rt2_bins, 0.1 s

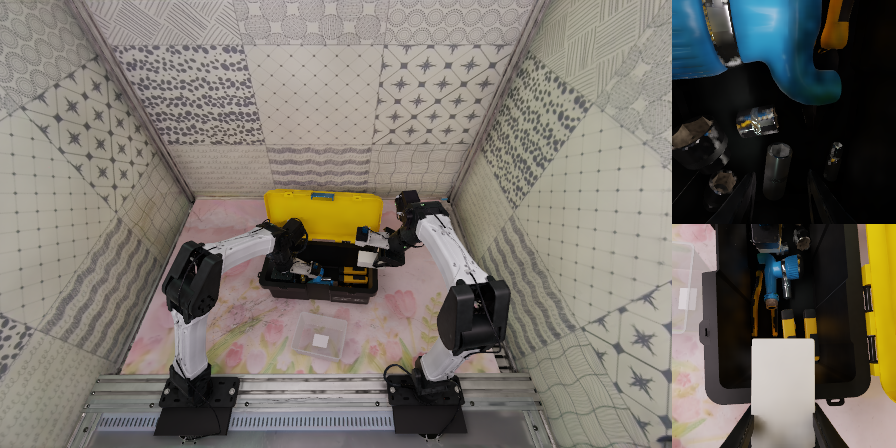R 309 -187 193, 7 46 -88, 99 -14 0, 37. L 327 92 44, 0 -6 -100, -99 13 -1, 39. Camera -126 -63 882, 64 0 -77, -1 -100 0

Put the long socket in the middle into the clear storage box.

0 128 128 128 128 128 128 167 128 128 126 128 128 128 149
